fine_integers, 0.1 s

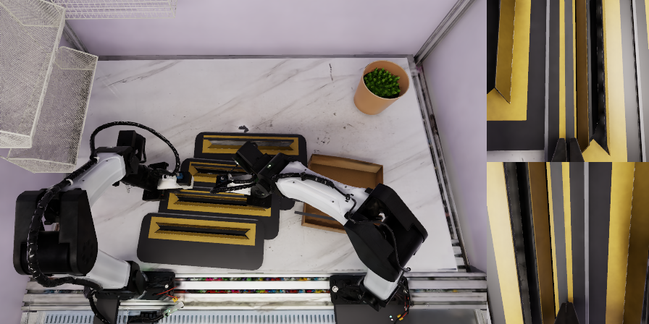R 245 4 24, 1 25 -97, 100 -7 -1, 0. L 256 218 25, -4 -53 -85, -100 6 1, 0. Camera 40 24 863, 34 0 -94, 2 -100 0
24531,408,2427,-21635,-20082,-2626,0,25573,21794,2535,18401,-19452,5165,0

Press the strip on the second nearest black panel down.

24213,376,2150,-21601,-20125,-2597,0,25256,21774,2448,18393,-19414,5240,0
